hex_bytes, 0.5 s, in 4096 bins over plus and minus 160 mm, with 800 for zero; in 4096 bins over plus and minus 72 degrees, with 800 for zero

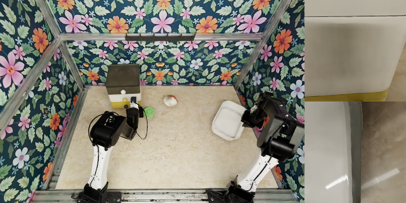R 531 807 474, -4 99 12, 82 10 -56, 6. L -101 823 639, 3 21 98, 100 -2 -3, 0. Camera 884, 0 78 63, 100 0 0

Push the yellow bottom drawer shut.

8097FA7FD805806808A238078008098018007F8FFF
